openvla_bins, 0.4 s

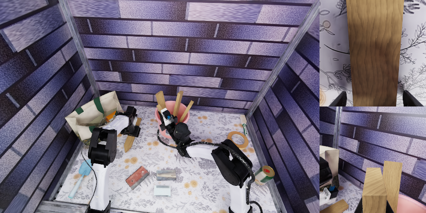R 10 33 856, -49 -73 48, 87 -47 16, 18. L -188 187 1031, -1 51 86, 98 18 -9, 72. Camera 885, 1 -70 -71

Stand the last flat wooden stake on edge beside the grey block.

128 128 129 128 129 129 130 128 128 119 127 127 128 78
